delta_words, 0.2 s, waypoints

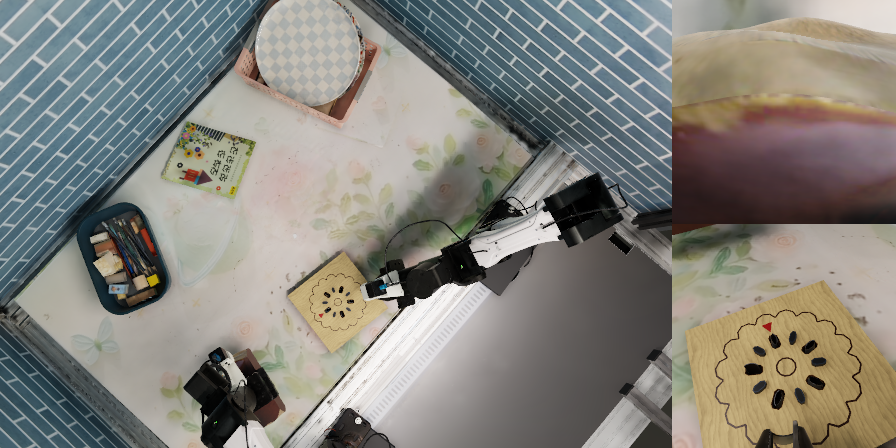R 70 1195 -43, -80 53 -28, -28 8 96, 11. L -190 1184 -255, 1 100 -1, 84 0 55, 74. Camera 1283, 0 100 9, 100 0 0

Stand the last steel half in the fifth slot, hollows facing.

R left 26 up 14 near 32 ccw 3 tipleft 8 close 3 L right 0 tipaway 0 close 40
